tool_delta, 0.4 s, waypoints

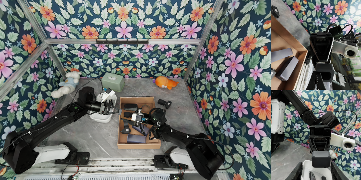R -58 606 331, -98 -18 11, 18 -50 85, 50. L -91 605 350, 97 19 -12, 10 -83 -54, 3. Camera 882, 1 77 64, 100 -1 0

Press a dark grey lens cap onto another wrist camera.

R503507513498500498499 L499500500500500500497
